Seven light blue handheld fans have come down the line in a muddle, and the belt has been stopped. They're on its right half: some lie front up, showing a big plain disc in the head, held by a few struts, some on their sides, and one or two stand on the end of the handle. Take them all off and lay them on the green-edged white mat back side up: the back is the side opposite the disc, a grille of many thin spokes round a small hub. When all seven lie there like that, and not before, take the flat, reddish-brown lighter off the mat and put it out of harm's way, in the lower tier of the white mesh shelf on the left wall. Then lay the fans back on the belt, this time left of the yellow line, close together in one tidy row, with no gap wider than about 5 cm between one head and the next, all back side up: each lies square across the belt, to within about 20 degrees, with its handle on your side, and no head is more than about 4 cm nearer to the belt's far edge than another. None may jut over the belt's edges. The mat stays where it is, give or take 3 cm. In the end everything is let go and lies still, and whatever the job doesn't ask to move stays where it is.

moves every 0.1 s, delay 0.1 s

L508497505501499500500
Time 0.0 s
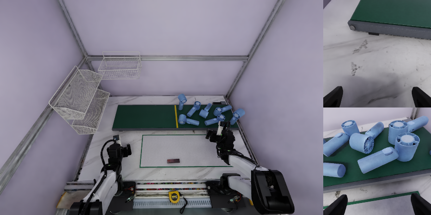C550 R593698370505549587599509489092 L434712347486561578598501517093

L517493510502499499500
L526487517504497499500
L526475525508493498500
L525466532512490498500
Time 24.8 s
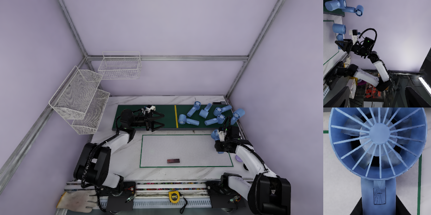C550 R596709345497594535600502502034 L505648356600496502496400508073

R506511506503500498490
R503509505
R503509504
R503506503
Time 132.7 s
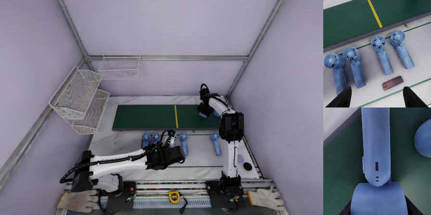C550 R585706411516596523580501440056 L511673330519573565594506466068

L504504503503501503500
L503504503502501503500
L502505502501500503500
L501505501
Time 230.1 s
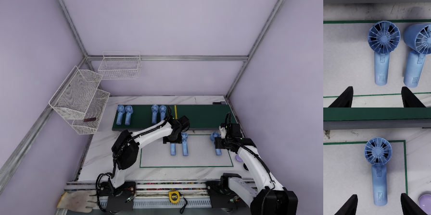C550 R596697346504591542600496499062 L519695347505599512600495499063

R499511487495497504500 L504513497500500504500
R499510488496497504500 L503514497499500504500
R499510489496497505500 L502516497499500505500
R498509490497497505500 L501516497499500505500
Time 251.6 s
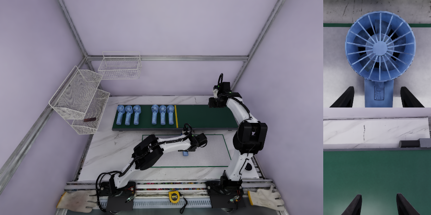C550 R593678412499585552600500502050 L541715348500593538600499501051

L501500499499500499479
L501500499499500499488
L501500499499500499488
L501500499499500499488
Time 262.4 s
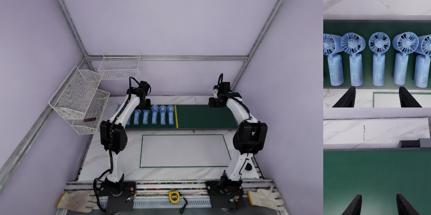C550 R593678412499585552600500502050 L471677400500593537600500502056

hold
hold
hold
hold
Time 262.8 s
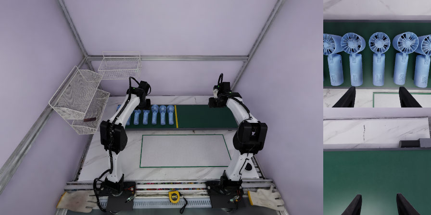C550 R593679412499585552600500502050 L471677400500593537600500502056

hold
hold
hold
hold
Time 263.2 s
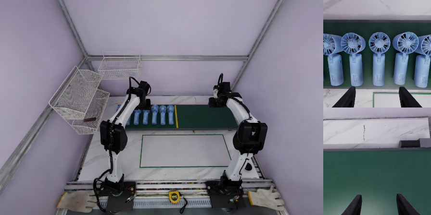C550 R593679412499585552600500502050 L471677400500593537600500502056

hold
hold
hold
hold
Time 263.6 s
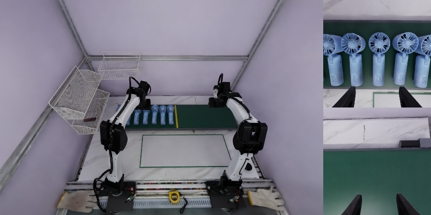C550 R593679412499585552600500502050 L471677400500593537600500502056

done
